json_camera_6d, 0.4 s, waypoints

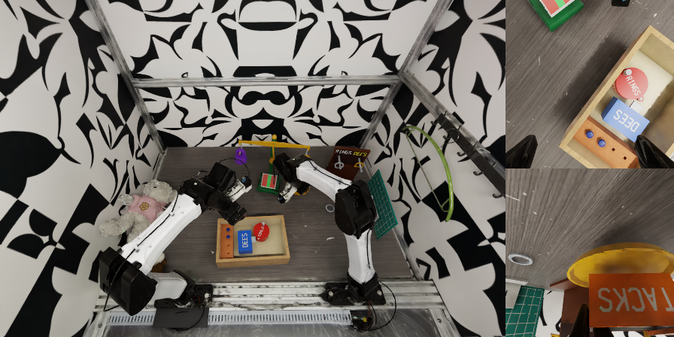R 223 77 961, 42 27 87, -61 -62 49, 2. L -67 143 781, 34 34 88, 64 60 -48, 88. Camera 903, 0 -62 -78
{"right": {"position": [0.223, 0.077, 0.961], "rotation": [-0.669, 0.736, 0.098, -0.612, -0.621, 0.490], "gripper": 0.002}, "left": {"position": [-0.067, 0.143, 0.781], "rotation": [0.687, -0.727, 0.020, 0.644, 0.595, -0.481], "gripper": 0.088}}

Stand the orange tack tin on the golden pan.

{"right": {"position": [0.224, 0.080, 0.972], "rotation": [-0.672, 0.734, 0.097, -0.608, -0.622, 0.493], "gripper": 0.000}, "left": {"position": [-0.067, 0.143, 0.781], "rotation": [0.687, -0.727, 0.020, 0.644, 0.596, -0.480], "gripper": 0.089}}
